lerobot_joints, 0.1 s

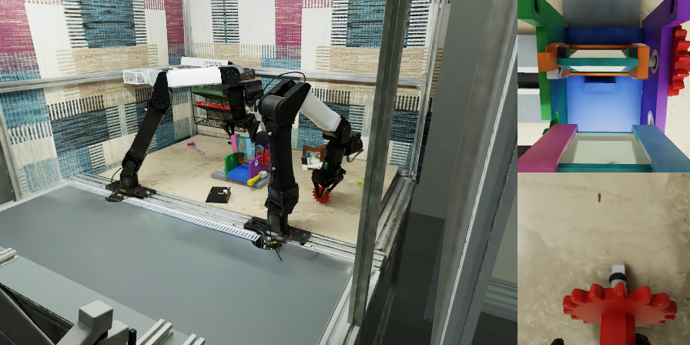R joints -25 82 49 -52 -16 -95, 238 -367 49, 16 22 -96, 93 -36 7, 44. L joints -56 118 123 -85 -13 -53, 273 -25 187, 26 -1 -97, -3 -100 0, 87. Camera -864 -705 576, 82 44 -37, 47 -88 0
{"right_j1.pos": -25.1, "right_j2.pos": 82.4, "right_j3.pos": 49.2, "right_j4.pos": -52.2, "right_j5.pos": -15.9, "right_j6.pos": -94.8, "right_grip.pos": 47, "left_j1.pos": -56.2, "left_j2.pos": 118.2, "left_j3.pos": 123.1, "left_j4.pos": -85.1, "left_j5.pos": -13.1, "left_j6.pos": -53.2, "left_grip.pos": 93}

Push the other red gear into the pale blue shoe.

{"right_j1.pos": -24.4, "right_j2.pos": 80.8, "right_j3.pos": 47.4, "right_j4.pos": -47.7, "right_j5.pos": -16.0, "right_j6.pos": -93.4, "right_grip.pos": 47, "left_j1.pos": -56.2, "left_j2.pos": 118.2, "left_j3.pos": 123.1, "left_j4.pos": -85.1, "left_j5.pos": -13.1, "left_j6.pos": -53.2, "left_grip.pos": 79}
